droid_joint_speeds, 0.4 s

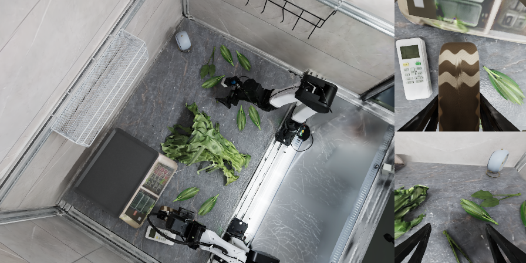R joints 4 88 19 42 -3 -1, 371 -270 76, 88 11 -46, 12 -99 -1, 96. L joints 8 70 32 -30 -1 -1, 250 339 53, 36 6 -93, 15 -99 -1, 62. Camera 235 199 1312, 11 -19 -98, -86 -50 0

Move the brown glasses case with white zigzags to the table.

[0.00, 0.00, 0.00, 0.00, 0.00, 0.00, 0.00, -0.01, 0.18, -0.17, 0.36, -0.01, -0.01, 0.47]
